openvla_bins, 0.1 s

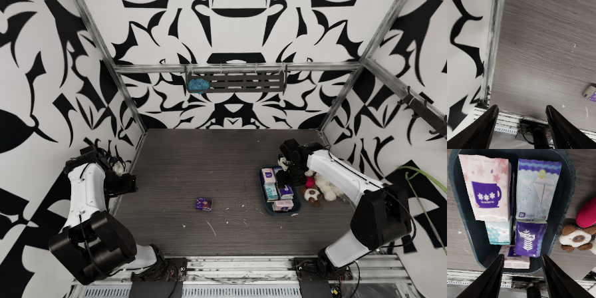R 275 160 757, 0 61 79, 99 -12 10, 53. L -388 169 683, -3 51 86, 97 -21 16, 70. Camera 801, 0 -63 -78

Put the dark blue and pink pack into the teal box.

119 128 126 129 122 122 156 128 128 128 128 128 128 209
